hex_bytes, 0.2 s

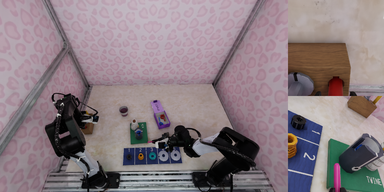R 56 802 306, -92 36 14, -7 -50 86, 6. L -396 780 407, 0 100 0, 5 0 -100, 32. Camera 884, -1 77 64, 100 1 0

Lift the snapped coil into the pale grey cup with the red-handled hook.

800800800800800800FF87FC8017FA800800800A7E
